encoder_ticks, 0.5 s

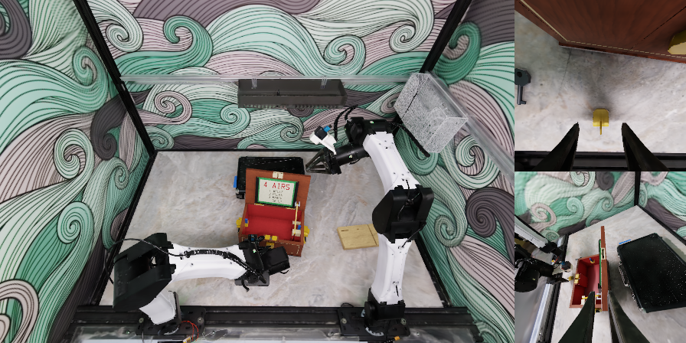R joints 4 123 126 -92 -62 -64, 394 -126 273, -4 88 -48, 93 -15 -35, 18. L joints -71 92 52 -46 -13 -70, 127 60 43, 24 1 -97, -1 -100 -1, 56. Camera -139 40 871, 65 1 -76, 0 -100 0
2098,3443,3483,1005,1347,1323,18,1245,3094,2639,1520,1903,1257,56

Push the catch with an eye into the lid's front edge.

2098,3443,3483,1005,1347,1323,19,1246,3120,2605,1587,1899,1252,57
